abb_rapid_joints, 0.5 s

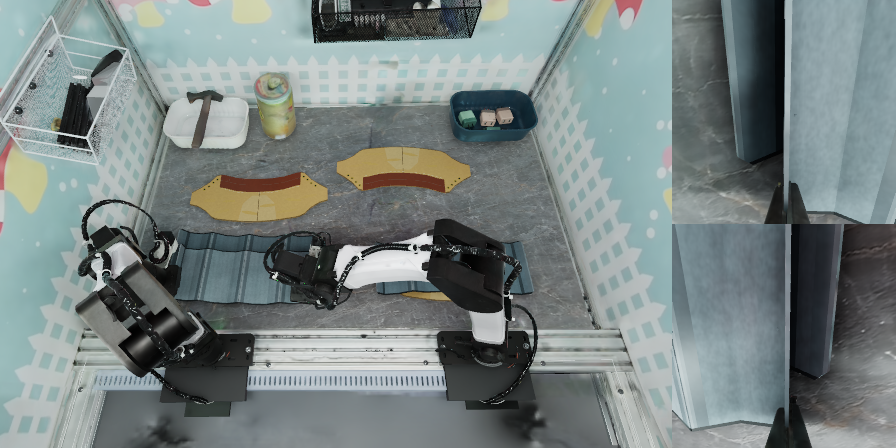R joints 75 111 71 -34 7 77, 128 82 29, 20 22 -95, -3 -97 -24, 1. L joints 43 71 32 -47 7 47, 144 412 25, 13 -5 -99, -4 -100 4, 1. Camera -169 4 902, 48 1 -88, -1 -100 -2
T_ROB_R: MoveAbsJ [75.4,110.5,70.9,-34.2,7.3,76.7], vmax, fine, tool0;
T_ROB_R: g_MoveTo 0.9;
T_ROB_L: MoveAbsJ [42.9,70.7,31.9,-47.1,6.6,46.5], vmax, fine, tool0;
T_ROB_L: g_MoveTo 0.8;

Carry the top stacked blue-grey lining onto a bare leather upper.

T_ROB_R: MoveAbsJ [75.6,107.6,79.3,-45.5,7.5,77.2], vmax, fine, tool0;
T_ROB_R: g_MoveTo 0.0;
T_ROB_L: MoveAbsJ [41.3,64.7,40.6,-61.5,6.4,44.8], vmax, fine, tool0;
T_ROB_L: g_MoveTo 0.0;
